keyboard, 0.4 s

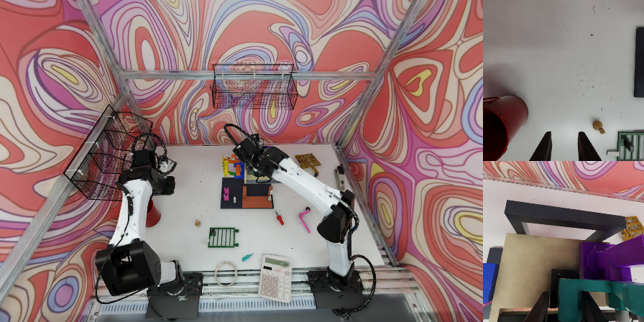R 79 634 518, 12 71 70, 98 -19 3, 29. L -292 690 426, 4 91 41, 100 -5 2, 22. Camera 890, 1 77 64, 100 -1 0

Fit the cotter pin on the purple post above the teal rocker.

R> r1 x1
